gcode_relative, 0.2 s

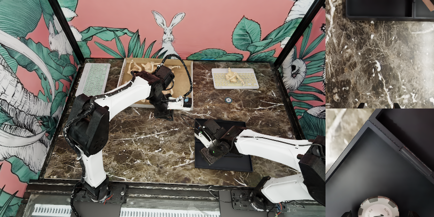R 172 -131 23, 14 11 -98, 61 -79 0, 52. L 298 38 118, -3 -41 -91, -100 3 2, 27. Camera -119 46 831, 54 3 -84, 5 -100 -1

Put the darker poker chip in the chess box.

T1 G91 G1 X1.5 Y-5.5 Z30.5 A-0.4 B0.3 C-0.5 S51.9
T2 G91 G1 X0.0 Y0.0 Z0.0 A0.0 B0.0 C0.0 S27.3
